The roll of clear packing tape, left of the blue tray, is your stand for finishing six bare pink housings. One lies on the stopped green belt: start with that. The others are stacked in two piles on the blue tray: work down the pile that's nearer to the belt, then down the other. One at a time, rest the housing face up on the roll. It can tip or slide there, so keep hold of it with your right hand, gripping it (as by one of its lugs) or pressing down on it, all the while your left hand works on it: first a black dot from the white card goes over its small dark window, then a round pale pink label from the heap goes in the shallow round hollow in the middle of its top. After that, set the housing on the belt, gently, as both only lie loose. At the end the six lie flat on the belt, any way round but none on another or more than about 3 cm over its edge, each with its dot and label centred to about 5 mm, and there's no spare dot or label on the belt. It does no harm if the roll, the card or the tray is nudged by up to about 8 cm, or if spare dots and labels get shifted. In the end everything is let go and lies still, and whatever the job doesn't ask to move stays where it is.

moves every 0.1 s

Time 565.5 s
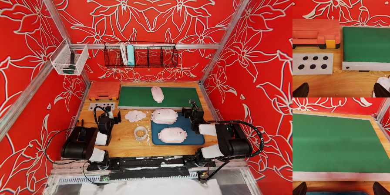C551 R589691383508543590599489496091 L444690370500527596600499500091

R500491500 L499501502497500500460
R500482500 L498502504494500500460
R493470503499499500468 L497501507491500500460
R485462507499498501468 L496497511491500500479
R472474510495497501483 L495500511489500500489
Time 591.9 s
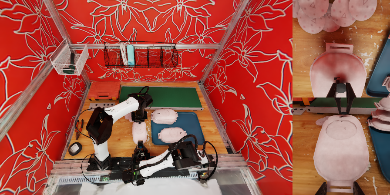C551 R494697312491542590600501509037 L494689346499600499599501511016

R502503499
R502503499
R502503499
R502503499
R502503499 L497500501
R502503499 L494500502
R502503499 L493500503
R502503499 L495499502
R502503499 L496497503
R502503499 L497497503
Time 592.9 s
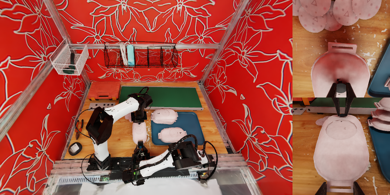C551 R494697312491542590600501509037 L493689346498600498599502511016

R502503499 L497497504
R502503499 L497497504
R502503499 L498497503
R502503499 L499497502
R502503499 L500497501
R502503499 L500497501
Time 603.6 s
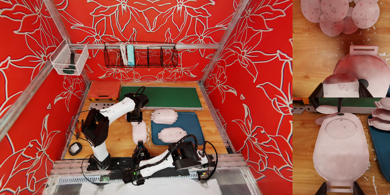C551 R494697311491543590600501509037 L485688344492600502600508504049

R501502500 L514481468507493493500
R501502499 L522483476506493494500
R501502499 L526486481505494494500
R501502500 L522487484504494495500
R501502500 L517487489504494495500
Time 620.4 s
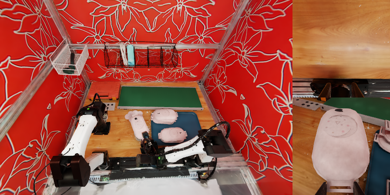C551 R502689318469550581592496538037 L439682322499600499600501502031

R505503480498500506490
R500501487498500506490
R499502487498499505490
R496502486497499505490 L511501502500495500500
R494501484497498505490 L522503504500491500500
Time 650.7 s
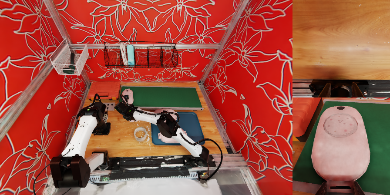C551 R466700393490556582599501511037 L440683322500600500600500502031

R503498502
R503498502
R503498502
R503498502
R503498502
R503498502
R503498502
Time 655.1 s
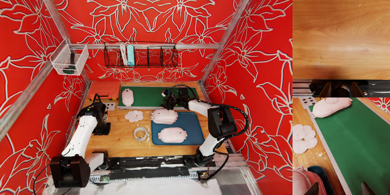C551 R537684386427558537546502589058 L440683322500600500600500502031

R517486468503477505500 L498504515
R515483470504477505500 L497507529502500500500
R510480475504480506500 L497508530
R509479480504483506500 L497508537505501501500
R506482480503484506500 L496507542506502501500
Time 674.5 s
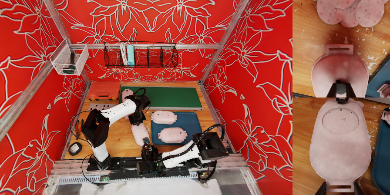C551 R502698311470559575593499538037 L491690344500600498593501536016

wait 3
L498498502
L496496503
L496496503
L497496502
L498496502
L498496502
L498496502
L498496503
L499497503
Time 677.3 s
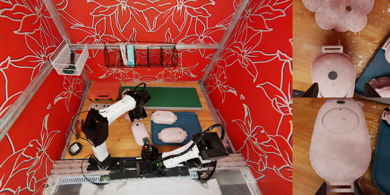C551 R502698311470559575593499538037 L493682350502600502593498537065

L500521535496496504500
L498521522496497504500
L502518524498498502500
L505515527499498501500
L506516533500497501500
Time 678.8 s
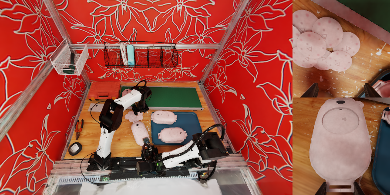C551 R502698311470559575593499538037 L495697369499600499590502543065

L497518500498499501500
L497515500
L497513499
L497513499497499501500
L497513498497499501500
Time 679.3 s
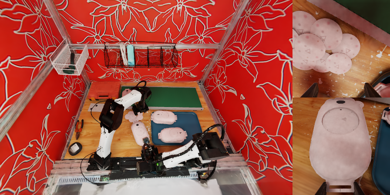C551 R502698311470559575593499538037 L495698370499600499590502543065

L497513498497499501500
L498510498
L499506498
L500503499
hold
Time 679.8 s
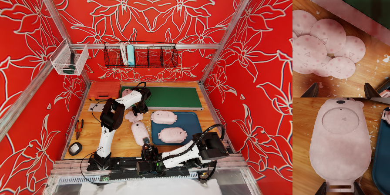C551 R502698311470559575593499538037 L494701369497600498590503544065

hold
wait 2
L500505499
L500511498
L500515498
L501516500
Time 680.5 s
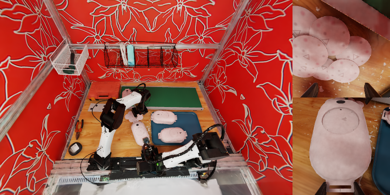C551 R502698311470559575593499538037 L494704368497600496590504544065

L502511502
L502508503
L502507503
L502508502
L501509501
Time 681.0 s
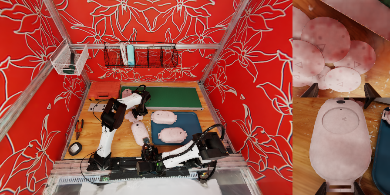C551 R502698311470559575593499538037 L494708369497600497590504544065

L501507501
L501507501
L501507502
L501506501
L501505501
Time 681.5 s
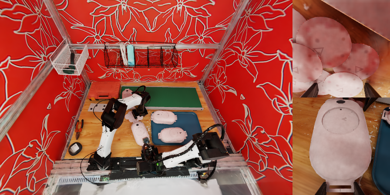C551 R502698311470559575593499538037 L494710369498600497590504544065

L500505500
L500505499
L500505500
L500505500
L500505500
L500504500500500501477
L500504500500500501477
L501504500500500500488
L502504500500500500493
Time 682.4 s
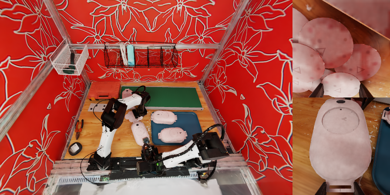C551 R502698311470559575593499538037 L494710368497600497590504544050

L502504500500500500493
L502504500500500500494
L502504500
L502504500
L502504500
L502504500
L502504500
L502504500
L502504500
L502504500
L502504500
L502504500
L502504500
L502504500
L502504500
L502490500
L502477500
L501457497
L501438496
L495431479501501499490
L489428462502503498490
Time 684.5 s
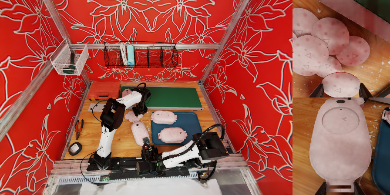C551 R502698311470559575593499538037 L493700368497600496590505544050

L489441463502502499504
L489457460501503499500
L490473459500503499500
L486481451500503500490
L491478464502502498490
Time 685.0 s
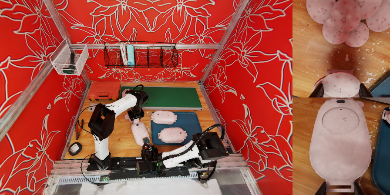C551 R502698311470559575593499538037 L487691351495600494591507540050

L498474467505502496504
L502476466505502496500
L502479456504502497500
L502480466504502497490
L513481475504500497490
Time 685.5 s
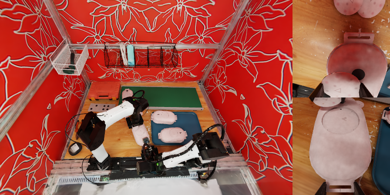C551 R502698311470559575593499538037 L487688337496600496593505536050

L521484481503499497504
L524486482503499497500
L523486485503499497500
L519486490503498497490
L516486494502497497490
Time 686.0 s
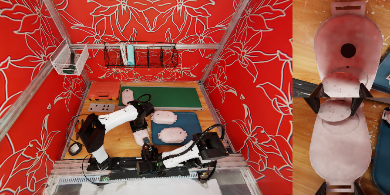C551 R502698311470559575593499538037 L494688331497600496594504535050

L512489497502498497504
L508491500502498497500
L506493500503499497500
L505494499502499498490
L503496498
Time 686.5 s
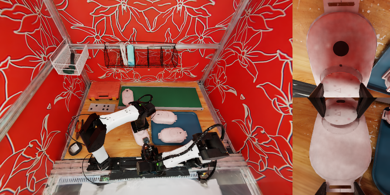C551 R502698311470559575593499538037 L496688331498600497593503536050

L502497497501500499504
L501497497
L502496497
L502495498501500499490
L502495498
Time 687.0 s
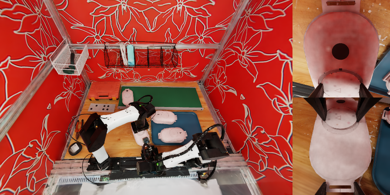C551 R502698311470559575593499538037 L496690331498600497593503537050

L502495497501500499504
L501494497
L501494497
L501494497501500499490
L501494497
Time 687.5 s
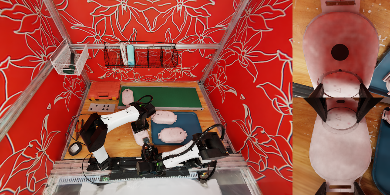C551 R502698311470559575593499538037 L496690331498600497593503537050

L501494497501500499504
L501494497
L501494497
L501494497501501499490
L500494498
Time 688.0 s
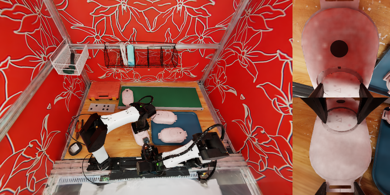C551 R502698311470559575593499538037 L497690330498600498593502536050

L499495500501500499504
L499496501
L498498500
L498499500500500501490
hold
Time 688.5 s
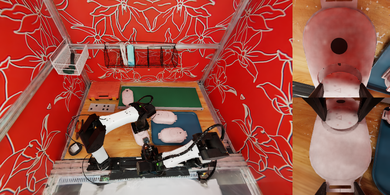C551 R502698311470559575593499538037 L497689330499600499593501536050

L499499500500500500504
hold
hold
L501500501500500500490
hold
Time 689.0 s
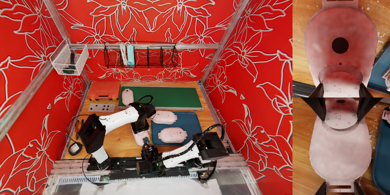C551 R502698311470559575593499538037 L496689330499600498593501536050

L501500501500500500504
L499501501
L497502502
L497502502500500500490
L497502502
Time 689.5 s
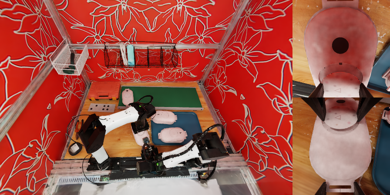C551 R502698311470559575593499538037 L496689330499600498593501536050

L497502502500500500504
L497502502
L499501502
L500500501500501500490
hold
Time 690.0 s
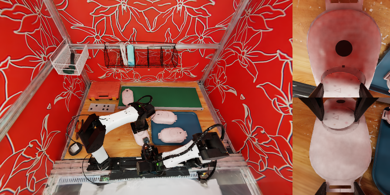C551 R502698311470559575593499538037 L495689330498600498593502536050

L501500501501500499504
L502500501
L502500502
L502501502500500500490
L502501501
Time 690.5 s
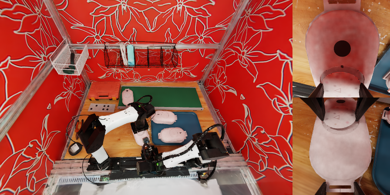C551 R502698311470559575593499538037 L496689330499600499593501536050

L502501501500500500504
L502501501
L502501501500500500514
L502501501500500500509
L501501501500500500505
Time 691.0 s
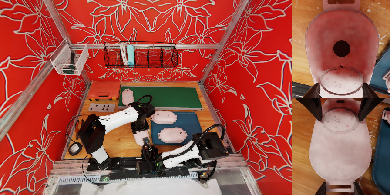C551 R502698311470559575593499538037 L496689331499600499593501536060

hold
hold
hold
hold
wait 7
L499490500
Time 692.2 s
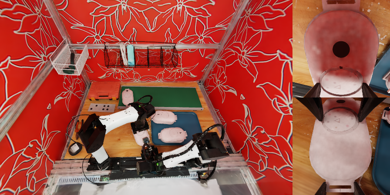C551 R502698311470559575593499538037 L496689331499600499593501536059

L498480500
L483480496
L466485491
L454491485498501502500
R500493501 L449494482498505503472
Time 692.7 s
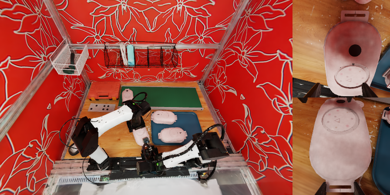C551 R502698311470559575593499538037 L488684331501600500593499537052

R500487502501500500490 L451497481498509503472
R499482502502500501490 L452499481498512502486
R498470504503500502490 L452500481499516502500
R496458504504500504490 L452500481499520502500
R494456503505500506490 L462501483499519502500
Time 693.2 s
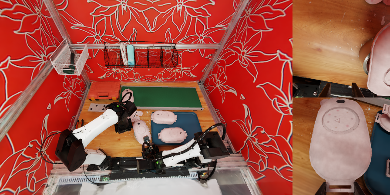C551 R504695312474560576593494537037 L470683327500600501597499526031

R496449509506500508490 L464502483499522502500
R502447516507500508490 L463502483498524502500
R504453516507501508490 L469502484498520502500
R511461521507501507490 L482502487498515502500
R518473525507501505490 L493503489498511501500
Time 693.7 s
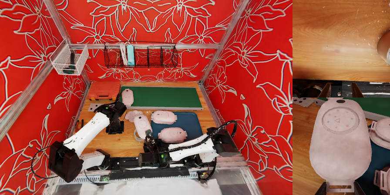C551 R508685318474557578594496535037 L460682324500600501600500506031

R518480524506501504490 L496504491498506501500
R517480525505502506490 L496503491498503501500
R514479525504501508490 L496503492
R510481521504500509490 L496503492
R512481523503500509490 L497502493
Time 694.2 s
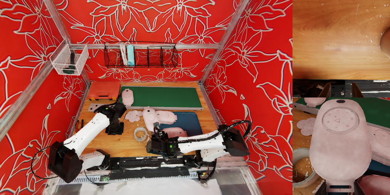C551 R520684330480556581595492529037 L459683322499600499600501502031

R511482523502499509490 L498501496
R506483518502499509490
R508482521503499509490
R508482523503498509490
R503483517503498509490
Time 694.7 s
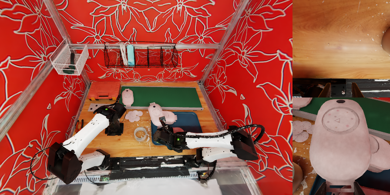C551 R530684340485557581597491524037 L459683322499600499600501502031

R505481520503498509490
R503481522504497510490
R510482527503498510490
R512480529504499510490
R507478527505497510490
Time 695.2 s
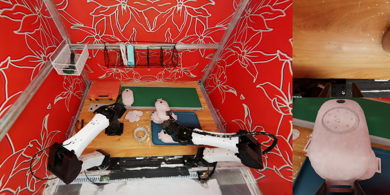C551 R540684349489558580598492519037 L459683321499600499600501502031

R505478527506496510490
R506478527507496510490
R506478527507496510490
R506476527508495510490
R506475527509495510490
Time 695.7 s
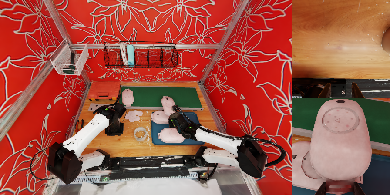C551 R553685359493561579599492514037 L459683321499600499600501502031

R506474527510495510490
R506473528510495509490
R507472528511495509490
R508471529511495509490
R509471529512495508490
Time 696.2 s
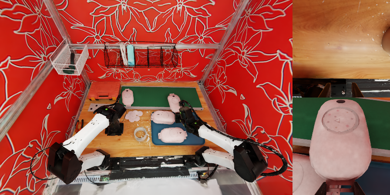C551 R565686367496563578599495509037 L459683321499600499600501502031

R510472530512494507490
R511472531513494506490
R513471533513494506490
R514468535514494506490
R516465537515494505490
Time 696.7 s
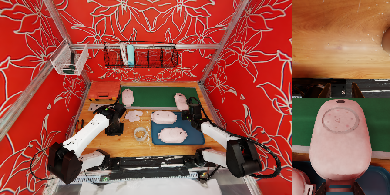C551 R579690373499566575600497504037 L459683321499600499600501502031

R517461541517494505490
R518457544519494504490
R507456539519493503490
R508457539519493502490
R513457541519493502490
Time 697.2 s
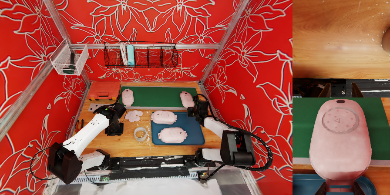C551 R591690380500567575600499501037 L459683321499600499600501502031

R511459539518494501490
R517459540518495500490
R518458541518495500490
R514458540518494500490
R520460541518495499490
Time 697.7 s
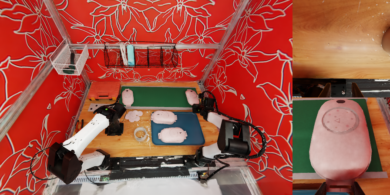C551 R603690387502567575600501497037 L459683321499600499600501502031

R521462542518494498490
R516463539517494498490
R515472537517495498490
R511480536517494497490
R506489533517493497490
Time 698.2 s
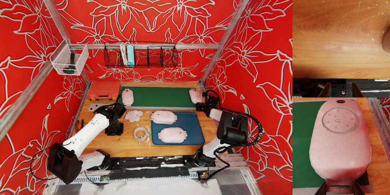C551 R613695392503567574600502494037 L459683321499600499600501502031

R503491530517494497490
R497479528518493497490
R493478522516493497490
R491480516513493497490
R490484513512494498490
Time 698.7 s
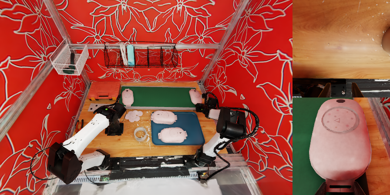C551 R615700394503565576600501495037 L459683321499600499600501502031

R490487512510494498490
R489490511509494498490
R489492509507494499490
R489494508506494499490
R489496507505494499490
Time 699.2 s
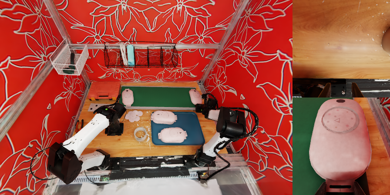C551 R615700395503563577600500495037 L459683321499600499600501502031

R488498506504494499490
R488500504503495499490
R488501504503495500490
R489500504503495500490
R489500504502495500490
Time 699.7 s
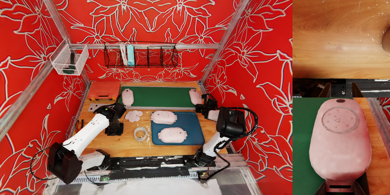C551 R615701395504563578600500496037 L459683321499600499600501502031

R488499504502495500490
R488499504502495500490
R489499504502495500490
R489499503502495500490
R489499503502495500490
R489499503502496501490
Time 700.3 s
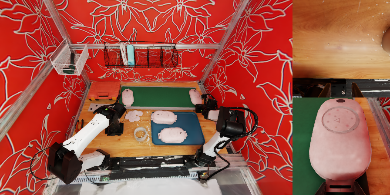C551 R615701395504562578600499496037 L459683321499600499600501502031

R489499503502496501490
R490499503501496501490
R490499503501496501490
R490499503501496501490
R490499503501496502490
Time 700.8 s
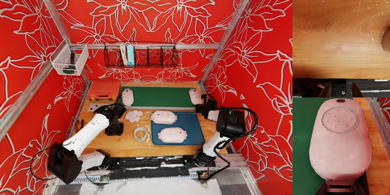C551 R615701395504562579600498496037 L459683321499600499600501502031

R490499503501497502490
R490499503501497502490
R490500503501497502490
R490499503501497502490
R493498502501497502514
R495497501501497502500
R495498500501497502519
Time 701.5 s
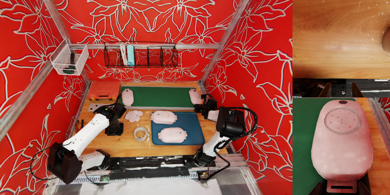C551 R614701395502561579600499498051 L459683321499600499600501502031

R497498500500498501509
R499498500500499501505
R499498499
R499498499
R500498499
R500489489
R500480479
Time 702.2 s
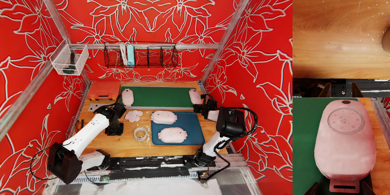C551 R612701394500562579600500500058 L459683321499600499600501502031

R498470479500497501500
R499460487502496500500
R496466493503489499500
R491475494503483499500
R487482493504478499500
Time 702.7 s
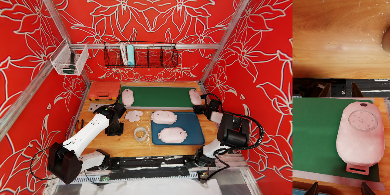C551 R607695387487564576599503515058 L459683321499600499600501502031

R484485493505475499500
R482483494507474499500
R481482495507473499500
R481484495507472499500 L494503513501500500500
R481487494506472499500 L488507526502500500500
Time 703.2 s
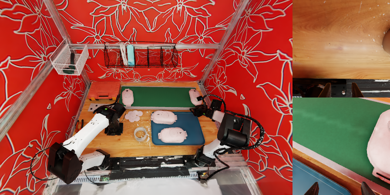C551 R598693383461562568588504547058 L457684323499600498600501504031

R489490495505480499500 L489506525
R490492494504483500500 L490507531504504500500
R491492494504484500500 L489506536506505500500
R491491496504483500500 L485506543506504500500
R490491495504483500500 L484506549507504500500
